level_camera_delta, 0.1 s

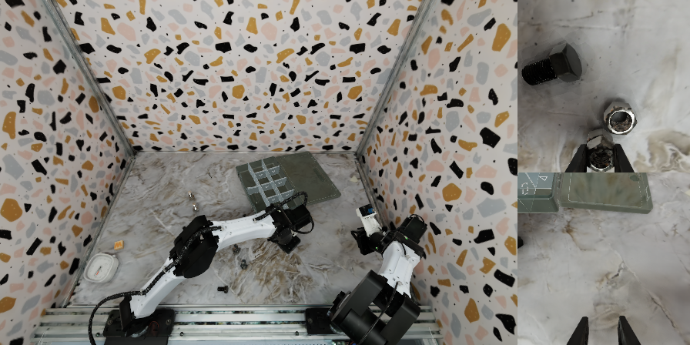R 346 760 382, -25 69 68, 94 0 35, 25. L 110 855 383, 19 97 17, 67 0 -74, 22. Camera 883, 1 76 65, 100 -1 0

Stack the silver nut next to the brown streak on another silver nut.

R500500500500500500501 L499500500500500500515
